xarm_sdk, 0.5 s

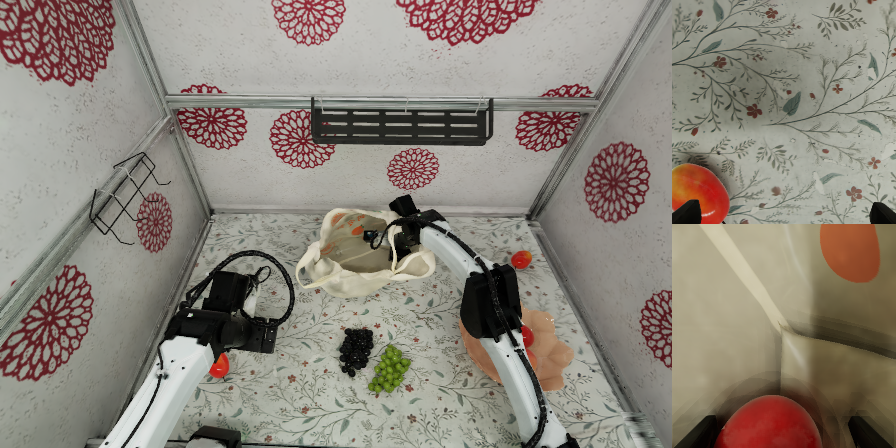R 575 -83 37, 46 10 -88, 89 -10 45, 74. L 233 282 133, 42 -4 -91, -10 -99 0, 93. Camera -96 73 818, 70 3 -71, 4 -100 -1
right.set_servo_cartesian([574.5, -82.5, 37.2, 153.1, -7.6, 87.2])
right.set_gripper_position(670)
left.set_servo_cartesian([232.8, 281.7, 132.5, 179.9, -25.2, -5.7])
left.set_gripper_position(844)

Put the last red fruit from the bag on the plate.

right.set_servo_cartesian([572.8, -89.8, 34.3, 153.4, -7.6, 87.1])
right.set_gripper_position(586)
left.set_servo_cartesian([232.8, 281.7, 132.7, 180.0, -25.1, -5.8])
left.set_gripper_position(850)
